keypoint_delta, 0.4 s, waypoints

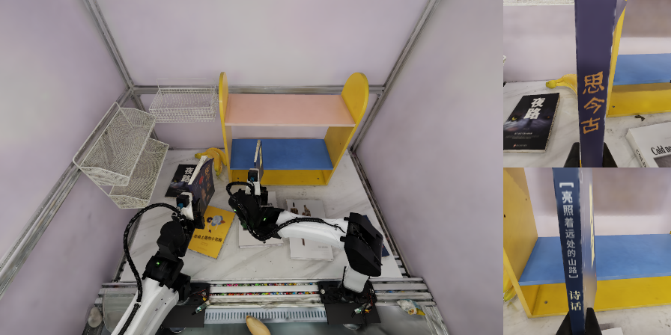R 16 637 450, 12 16 98, 99 -4 -11, 6. L -199 661 374, 13 12 98, 99 -2 -13, 10. Camera 893, 0 78 63, 100 0 0

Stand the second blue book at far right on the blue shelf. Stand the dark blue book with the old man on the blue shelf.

R434504511486454503474456508 L495485500468473506487473500
